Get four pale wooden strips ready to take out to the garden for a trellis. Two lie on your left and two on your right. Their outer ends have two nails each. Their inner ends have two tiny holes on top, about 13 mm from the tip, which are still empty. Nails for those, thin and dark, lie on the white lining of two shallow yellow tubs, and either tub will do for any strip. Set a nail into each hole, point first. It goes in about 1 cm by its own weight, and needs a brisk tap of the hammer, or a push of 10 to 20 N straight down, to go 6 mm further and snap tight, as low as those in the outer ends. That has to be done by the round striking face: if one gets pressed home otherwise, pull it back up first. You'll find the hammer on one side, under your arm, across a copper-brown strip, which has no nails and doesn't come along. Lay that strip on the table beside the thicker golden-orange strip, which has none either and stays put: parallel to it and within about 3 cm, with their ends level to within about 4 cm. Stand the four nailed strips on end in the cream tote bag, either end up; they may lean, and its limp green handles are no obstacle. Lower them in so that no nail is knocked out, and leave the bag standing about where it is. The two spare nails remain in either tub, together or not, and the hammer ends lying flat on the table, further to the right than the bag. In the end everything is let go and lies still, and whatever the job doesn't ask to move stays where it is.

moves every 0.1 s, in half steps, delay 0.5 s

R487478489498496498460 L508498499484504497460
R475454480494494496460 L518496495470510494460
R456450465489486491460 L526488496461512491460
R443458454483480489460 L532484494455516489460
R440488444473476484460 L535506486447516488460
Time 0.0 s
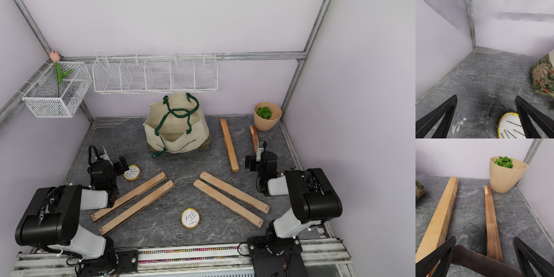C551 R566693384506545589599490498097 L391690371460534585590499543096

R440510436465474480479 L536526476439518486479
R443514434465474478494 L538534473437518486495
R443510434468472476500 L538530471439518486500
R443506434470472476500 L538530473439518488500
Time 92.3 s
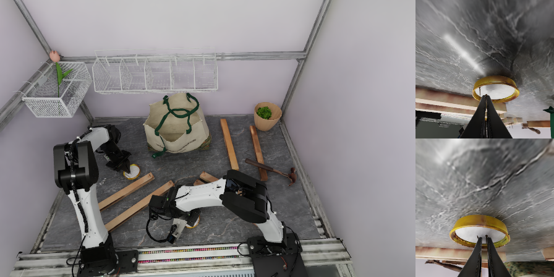C551 R483711318516596524413503549011 L411708365524595482550504586000

R494506504
R490514505
R490514505
R490512503
R492512503500498502496
R492514503
R494514502
R496514502
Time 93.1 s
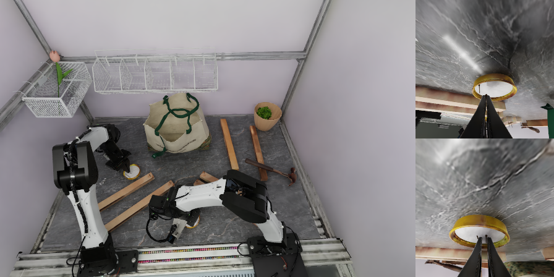C551 R483711318516596524413503549011 L411707365524596483550503586000

R496514500500500500494
R496514500500500500494
R498512500
R500512498
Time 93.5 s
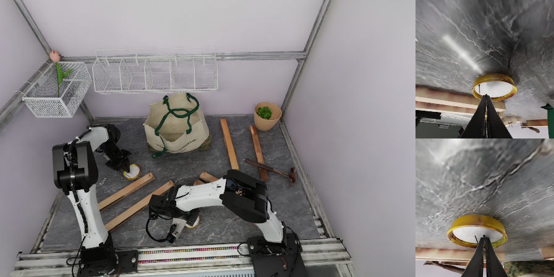C551 R482711318515596524413502549006 L411707365524596483550503586000

R502512498
R502488498
R502466498
R502466498
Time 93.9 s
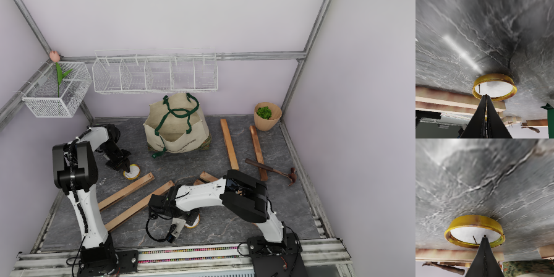C551 R482711318514596524412501548000 L411707365524596483550503586000

R502468498
R508476499
R510476499
R508476499
R508476499
R506480498
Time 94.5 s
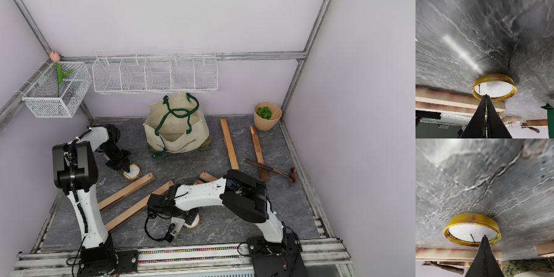C551 R480710318513596524412500548000 L411707365524596483550503586000

R504482498
R502484498
R498486500
R496488502
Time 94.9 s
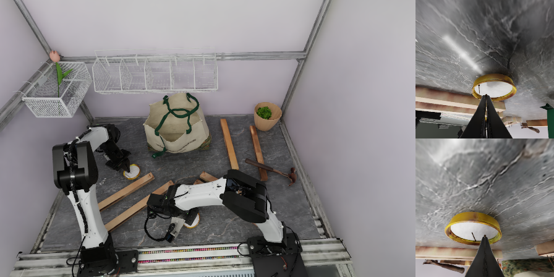C551 R481710318515596524412501548000 L410707365524596483550503586000

R496492502
R496498502
hold
hold
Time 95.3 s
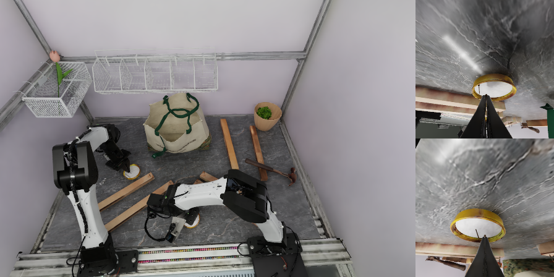C551 R482709318517596524412503548000 L410707365524596483550503586000

hold
R503484508497506510500 L502484498510508503500
R509466517495514520500 L506466494520516503500
R516462525492522530500 L511460491532526504500
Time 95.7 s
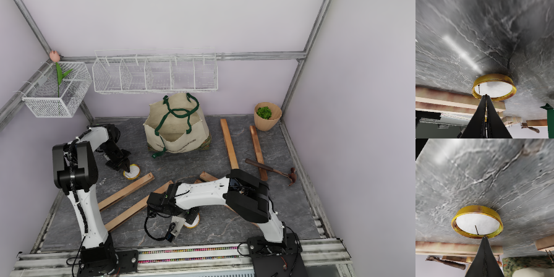C551 R482707318515596524412502548000 L410707365524596483550503586000

R522470528489528535500 L510458495540534507500
R520488525487528537500 L512468501546538507500
R514500523485528539500 L514480507546540507500
R508500525485528541500 L512486507548540507500
R504496524485530545500 L511484511550542507500
R502494526485530547500 L513480515552542508500
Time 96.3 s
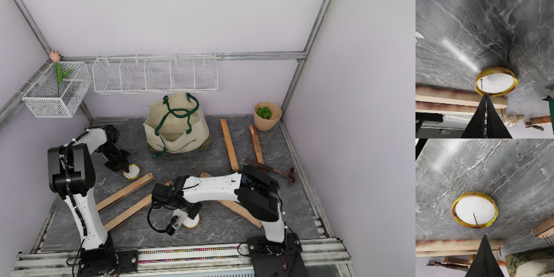C551 R484701322507598521416494555000 L411704363522597489555497583000

R500494526485530547500 L515478517552542508500
R498494526485528547500 L517480519552542508500
R496494526485528547500 L519480517552544506500
R496494528487528549500 L521480518554544506500
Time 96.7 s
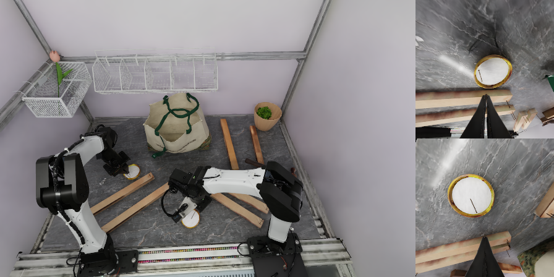C551 R490698327492599515428484568000 L412702360519598504569483571000

R496492528487528549500 L521478518554544504500
R496492530487528549500 L521476519556544506500
R494490530486528551500 L521474521556544506500
R494490532486528551500 L519474521558544506500
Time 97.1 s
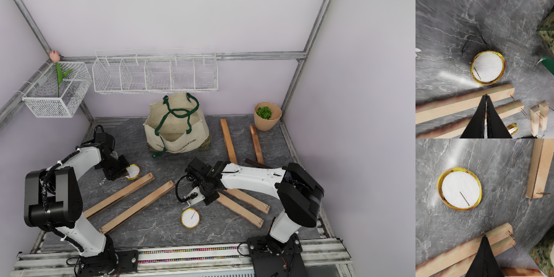C551 R494696333474596511445476580000 L413700357518596521580474553000

R496488532488528551500 L517472519558542504500
R494484534488526551500 L517472519558544504500
R494484534488526553500 L519470519558544506500
R495482536490526553500 L521468519560544506500
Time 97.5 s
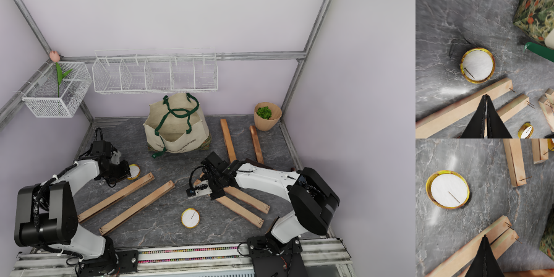C551 R497695338459591511462472588000 L416700356521592534588467534000

R498484534490526553500 L523468518560544506500
R497480536490526553500 L521468516562546506500
R497478538492528554500 L521466516562546506500
R497476540492528554500 L523466512564546506500
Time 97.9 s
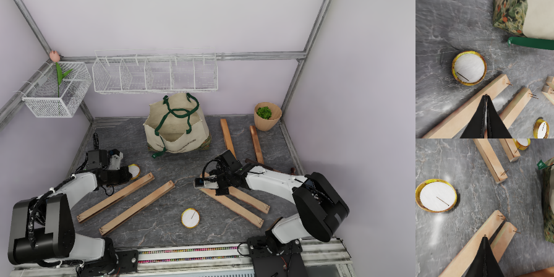C551 R502694344442580514487473595000 L418700354528582549593464507000

R501480538492528554500 L525464510564546506500
R503484540492526554500 L526464508564546508500
R505486540492526554500 L526466508564546508500
R495492538495524548500 L526472506562548508500
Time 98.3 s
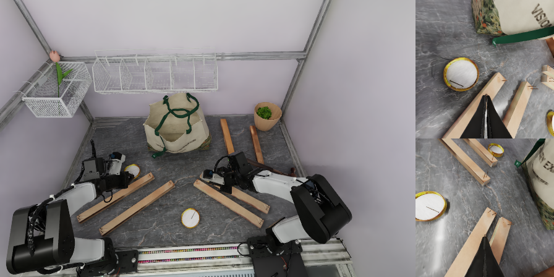C551 R506694349429567521509480597000 L420701354537572559593466484000

R487496537499520542500 L526480500560548506500
R482496529506512532500 L528488504556542506500
R481492521508506523500 L530494506550536506500
R483484513511502517500 L526492508544530505500
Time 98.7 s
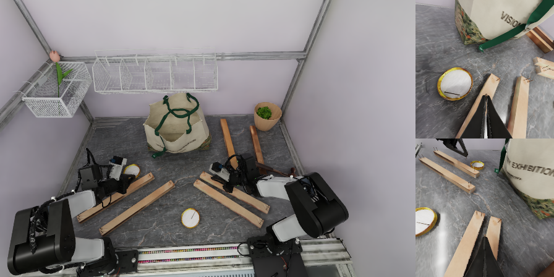C551 R509695355420553530529490595000 L422699354547558567588475460000

R485486507511500513500 L521488510536522505500
R488496501507500509500 L519488511528516504500
R488504499504498506500 L520494507520512503500
R490504497 L520500507516510501500
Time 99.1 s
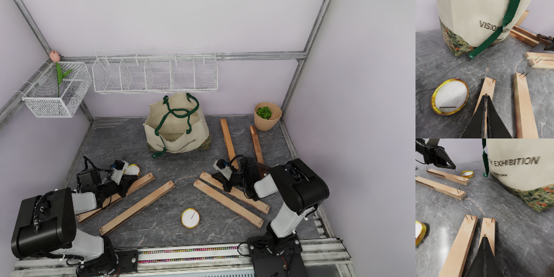C551 R510699360417543537541501591000 L424701354558545568580485442000

R490506499 L518504505512508501500
R490504499 L514506505510506501500
R490502499 L512500503510506499500
R492500499506500504500 L508498501508504499500
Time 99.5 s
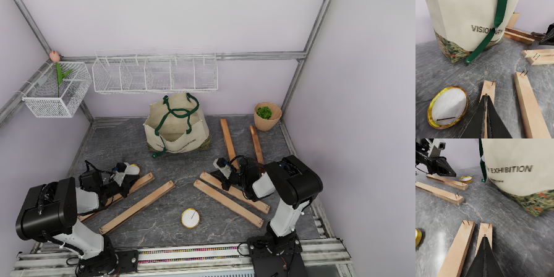C551 R508697361416538539542500591000 L426702356562539568576493435000

R492498499506500504500 L506496500506504498500
R494498500 L508496499506504498500
L508498499504504498500
L508496499504504498500
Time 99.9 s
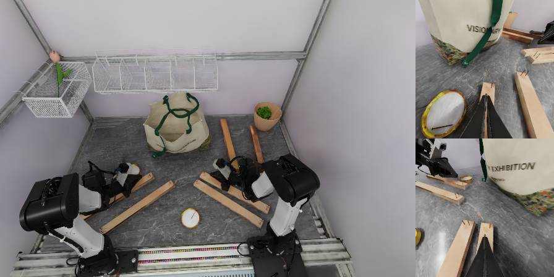C551 R508699361416538538541500591000 L427703357563537568574496433000

L506498496
R502504496 L506498496
R502506496 L504498496
R500504498 L504500496
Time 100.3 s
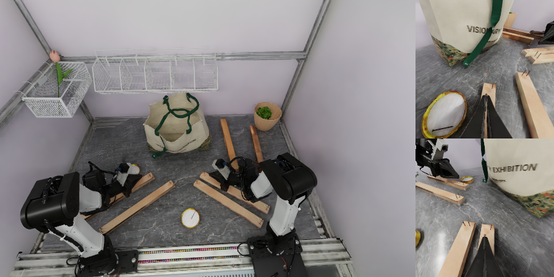C551 R507699361415536538541500591000 L427703357563537568574497433000

hold
hold
hold
hold
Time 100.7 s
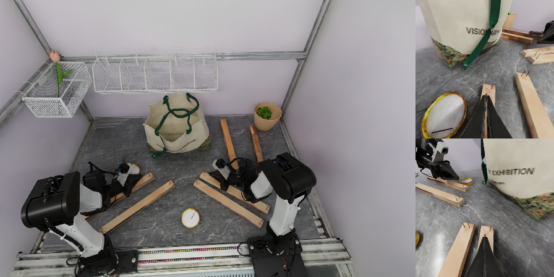C551 R507698361415535539541499591000 L428703357564536568574498432000

hold
R492506503 L507504509
R481510509 L515506517
R475514512 L518506523
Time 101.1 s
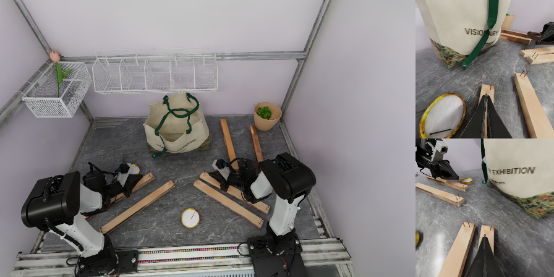C551 R507698361415535539541499591000 L428703357564535568573498432000

R475504518 L510502529
R476494522506502502500 L502496534506492504500
R484488521508502503500 L494492532508492505500
R485490519506502502500 L494494530506492504500
R485494517506502502500 L496494532506492504500
R481496517 L500496532506494504500
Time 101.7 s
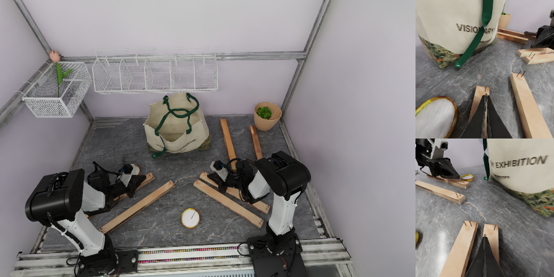C551 R504702361415538537540501591000 L432705357567536565571494430000

R481496519 L500496532506494504500
R487490517506502502500 L494494528506494504500
R493490516 L490492523506492504500
R495490512 L488492521506492504500
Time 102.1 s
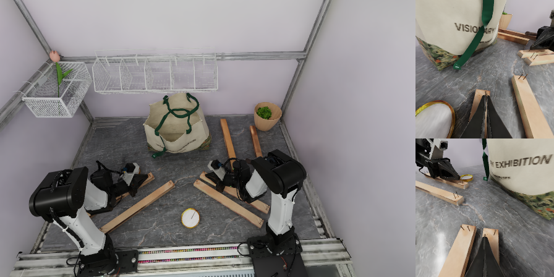C551 R502702362415537538541500591000 L434705358567535565571495430000

R495490512 L489494519506494504500
R495490512 L491494517504494504500
R495490510 L491496517504494504500
R495492508 L491494515504496504500
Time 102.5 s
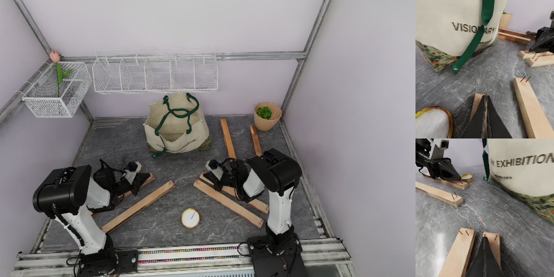C551 R500703363415537538541500591000 L435706360567535565571495430000

R498494504 L495496510
R498496502 L498498506
hold
hold
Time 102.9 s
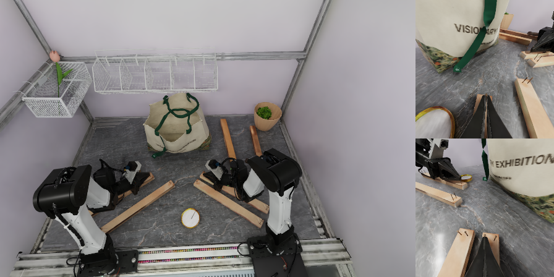C551 R500703363416537539541500591000 L435705361566535567572496431000

hold
hold
hold
R500502500 L500502498
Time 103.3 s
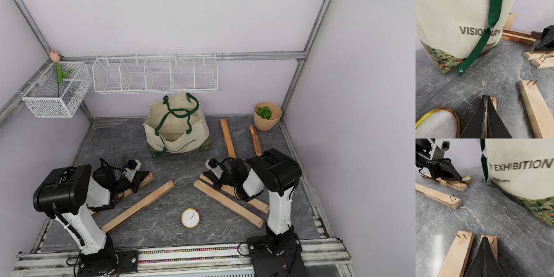C551 R500702364415536539542499591000 L434705363564535568573498432000

R498504500 L500504496
R498510500 L500510496
R498512500 L502514496
R500514502 L502518498
R500514502 L500518500
R502512500 L500512500
R502506498 L502508498
hold
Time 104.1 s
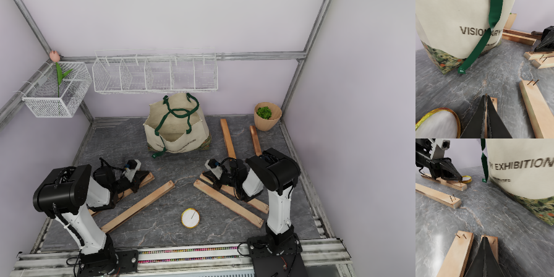C551 R499703364415536539541499591000 L434705363564535568573498432000

hold
hold
hold
R502498500500500502514 L500500498502500500514
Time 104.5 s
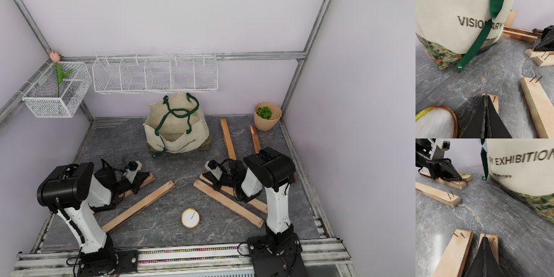C551 R499705364415536539542499591000 L434708363564536568573496432000

R502498498500500502508 L500500498502500500508
L500500498500500500505
L500502496
R502504496 L500504494
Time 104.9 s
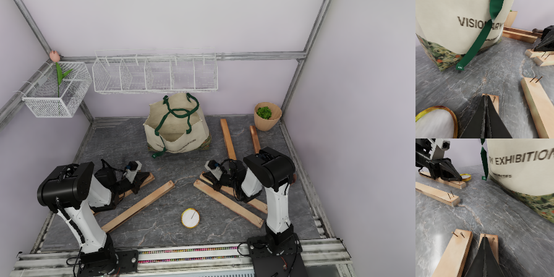C551 R499705364415536539542499591000 L434708363564536568573497432000

R502504496 L500504494
R502504496 L500504496
R502504496
R500504496
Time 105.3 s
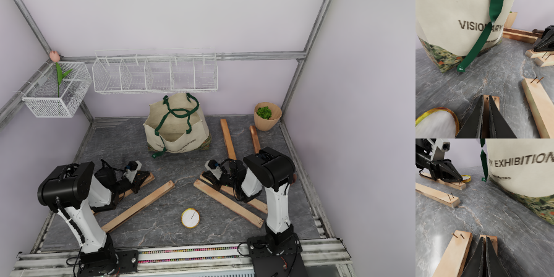C551 R499704365415535540542498591007 L434707363564535568573499432007

R506500494 L496498494
R513494493 L491496489
R525470494496506500531 L489474485500502502500
R532440498496514504531 L489448487
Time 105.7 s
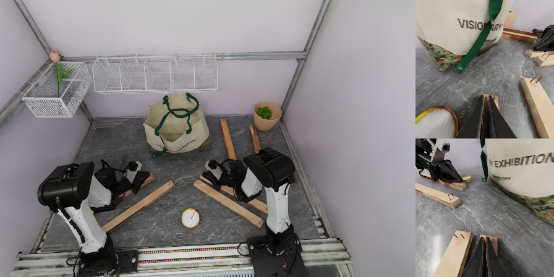C551 R499704364415535539542499591007 L434708363564535568573498432007

R540432503489528507518 L492426493507514515540
R547446509483540509500 L498426494504522524540
R555476510474548506500 L502440494500530534529
R561492512468554506500 L503454488495532538508
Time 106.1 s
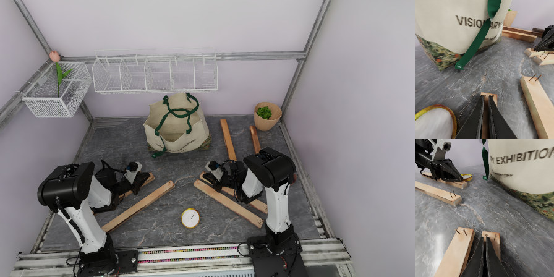C551 R500705363415536539542500591014 L434709362564536568573497432007

R563488516469556508500 L506468478491532539500
R565486519471558510500 L508472472489534539500
R567488517471558510500 L508466474491532541500
R569492515469558508500 L508458476495534544500
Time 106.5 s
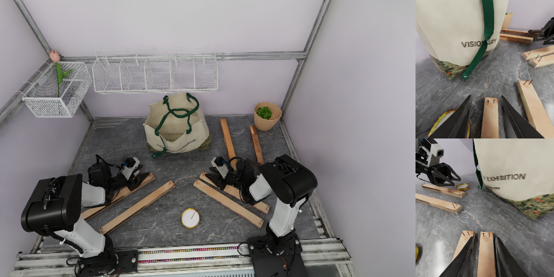C551 R506695362418533547551505586038 L432696363564537567569509428047

R569496513469558508500 L506454474497534544500
R571500511469560508500 L504452474497532544500
R574508509468560506500 L502452474499532544500
R572510507466560506500 L502450474499532546500
